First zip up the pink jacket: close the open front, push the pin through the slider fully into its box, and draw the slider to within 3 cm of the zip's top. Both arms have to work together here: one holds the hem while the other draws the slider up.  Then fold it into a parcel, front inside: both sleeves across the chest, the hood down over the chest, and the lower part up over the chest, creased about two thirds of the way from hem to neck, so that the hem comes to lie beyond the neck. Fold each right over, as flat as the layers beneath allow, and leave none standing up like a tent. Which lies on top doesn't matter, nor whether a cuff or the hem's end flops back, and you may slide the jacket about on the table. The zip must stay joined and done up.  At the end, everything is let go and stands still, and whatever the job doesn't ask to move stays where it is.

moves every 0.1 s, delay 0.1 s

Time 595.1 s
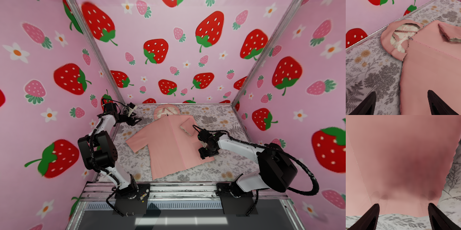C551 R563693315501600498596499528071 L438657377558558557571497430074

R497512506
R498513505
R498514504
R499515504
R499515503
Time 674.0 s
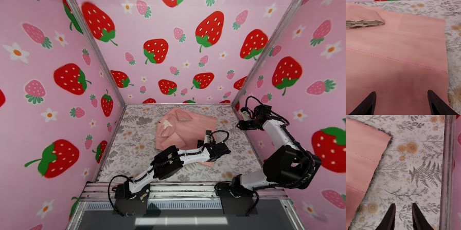C551 R623660359495587548600501510026 L561681341504558581600501494074

hold
L499502499
L499502499
L499502499
L499502500
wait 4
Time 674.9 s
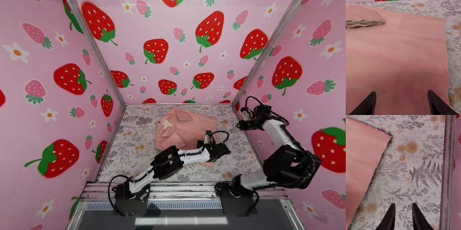C551 R623660359494588548600501510026 L561681341504558581600502494074

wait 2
L501512501
L502522502
L502528503
L503523503
L503517503
L504511503
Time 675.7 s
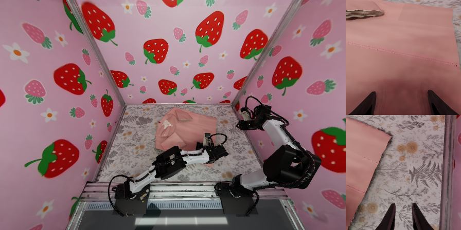C551 R623660359495588548600501510026 L560690341503559581600504494074

L504510503
L503509503
L502510502
L502509502
L502510502
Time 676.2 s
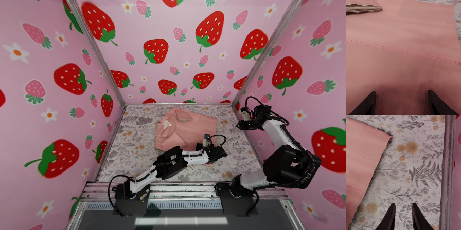C551 R623660359495588548600501510026 L561693341504559581600502494074

L502511502
L502512502
L501509502
L500509501
L500509501
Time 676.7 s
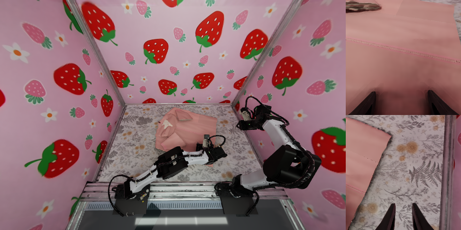C551 R623660359495588548600501510026 L561694342504557582600501495074

L499509501
L499509501
L499509500
L500508500
L500507499
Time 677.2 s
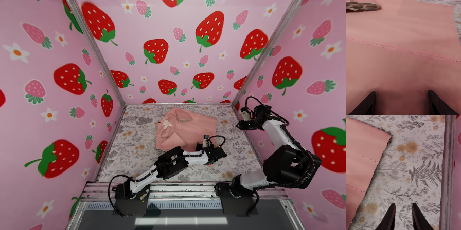C551 R623660359495588548600501510026 L562695342504557582600500495074

L499507499
L500507498
L500507498
L500507498498501501492
L500506498498501501492
L500507498498501501493
L500507498
L500507498
L500507498498501501485
L500507498
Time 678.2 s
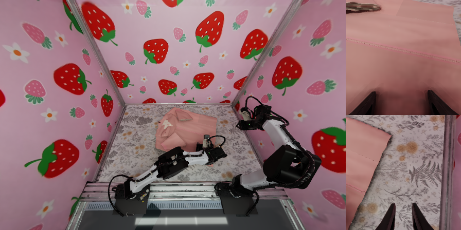C551 R623660359495588548600501510026 L562695342504556582600500495073

L500507498
L500507498
L500507498
L500506498
L500507497
L500507498
L500507498
L499507498
L500507498
L500507498
L500507498
L500507498
L500507498
L500507498
L500506498
L500507498
L500507498
L500507498
L500507497
L500507497
L500507498
L499507498
L499507498
L500507498
L500507498
L500507498
L500507498
L500507497
L500507497
L500507498
L499507498
L500507498
L500507498
L500507498
L500507497
L500507497
L500505498
L499504499
L500502499
L500501499
L501499499
L501498499
L501498499
L501498499
L501498499
L501498499
L501498499
L500498499
hold
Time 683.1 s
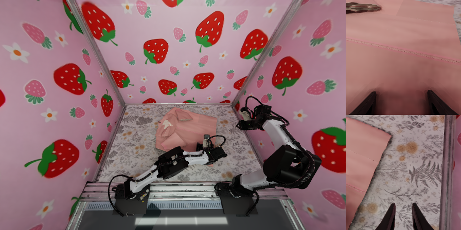C551 R623660359495588548600501510026 L562695342504557582600501495073

hold
L501498499
L502498499
L501498499
L501498500
L501498500
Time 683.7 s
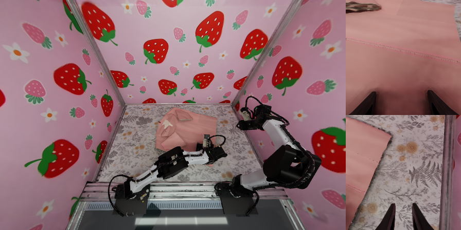C551 R623660359495588548600501510026 L562695342504558582600501494073

L501498500
L501498500
L501498500
L501498500
L500498500
L500498500
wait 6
L499496500500500498490
L499493500499500497490
L498490500498500496490
L498488500498499494490
L499489500499499494490
L500491500500498494490
